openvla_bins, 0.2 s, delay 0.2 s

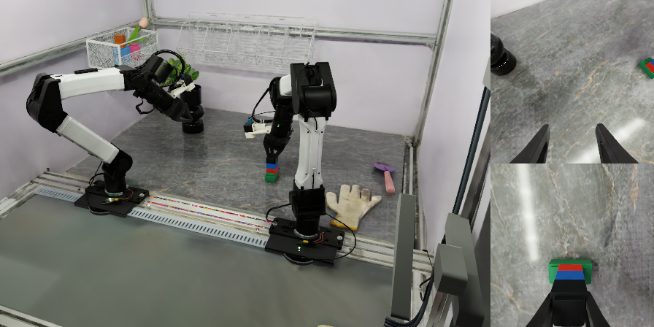R 89 -23 1359, -19 82 54, 36 -45 82, 31. L -202 -156 1381, 53 39 75, 65 37 -66, 50. Camera 735, 0 -87 -49

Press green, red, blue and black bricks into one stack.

121 129 128 129 105 116 37 128 128 128 128 128 128 137
